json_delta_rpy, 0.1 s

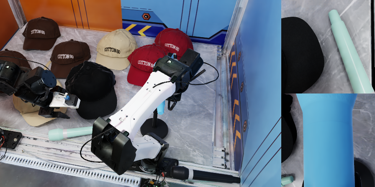R 172 -301 219, 51 32 -80, 13 -95 -29, 39. L 89 9 150, 31 -49 -82, -94 -1 -35, 55. Camera -423 -351 881, 65 12 -75, 19 -98 0

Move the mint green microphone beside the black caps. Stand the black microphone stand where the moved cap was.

{"right": {"position": {"x": -0.7, "y": 0.8, "z": -5.7}, "rotation": {"roll": -0.2, "pitch": -0.3, "yaw": 1.0}, "grip": 0.20}, "left": {"position": {"x": 6.7, "y": -7.8, "z": 4.5}, "rotation": {"roll": -1.2, "pitch": -2.8, "yaw": -2.5}, "grip": 0.62}}
